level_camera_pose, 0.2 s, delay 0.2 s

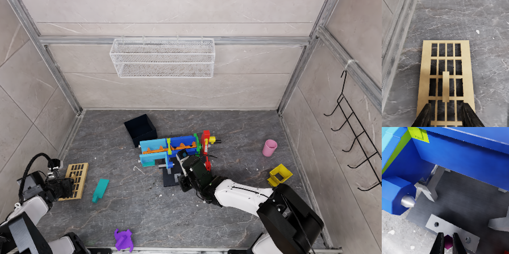R -29 781 412, -42 67 61, 84 5 54, 11. L -511 811 386, -9 71 69, 99 0 13, 35. Camera 873, 0 76 65, 100 0 0
R493695353458567561584505554011 L372703346491571569599500513035

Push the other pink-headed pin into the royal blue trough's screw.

R495669358458574553587514548000 L372703347491571569599500513035
